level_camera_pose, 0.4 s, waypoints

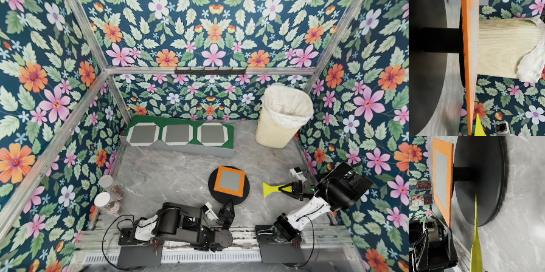R 377 787 321, -87 42 25, 43 90 0, 7. L 130 814 262, 40 7 91, 3 -100 6, 45. Camera 898, 1 77 64, 100 -1 0
R594697330413542525543590500007 L532704315540507591503400506045

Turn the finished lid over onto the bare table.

R593694329410538523538592497000 L533703315541507591503400507046
